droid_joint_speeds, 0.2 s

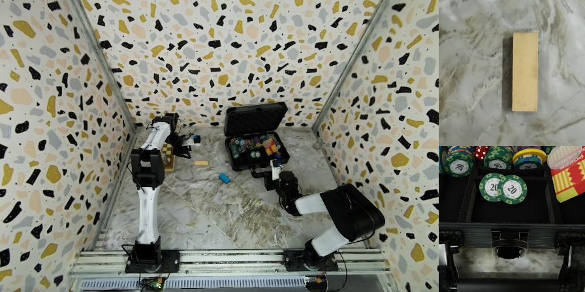R joints 20 92 21 44 7 4, 368 -200 75, 88 17 -44, 19 -98 1, 47. L joints -2 139 128 -76 28 85, 481 205 96, 3 -48 -88, -100 -3 -2, 46. Camera -136 69 877, 65 -2 -76, -1 -100 2

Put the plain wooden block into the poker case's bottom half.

[0.00, 0.00, 0.00, 0.00, 0.00, 0.00, 0.53, 0.00, 0.02, 0.06, -0.04, -0.01, 0.00, 0.55]
